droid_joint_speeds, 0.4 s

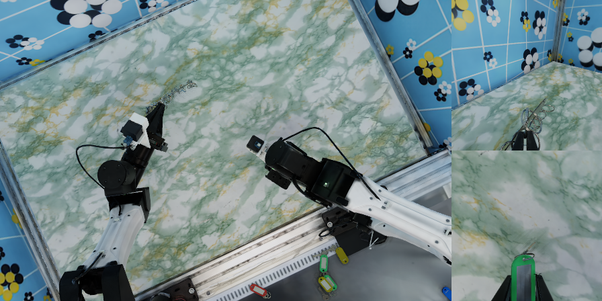R joints 36 77 43 -33 1 3, 240 -134 65, 33 22 -92, 54 -84 -1, 18. L joints -17 116 52 63 32 0, 462 63 155, 64 -77 -3, -77 -64 1, 2. Camera 281 -23 815, 4 -2 -100, -42 -91 0

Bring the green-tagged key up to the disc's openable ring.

[0.00, -0.01, -0.01, 0.01, 0.01, 0.01, 0.87, 0.00, 0.00, 0.00, 0.00, 0.00, 0.00, 1.00]
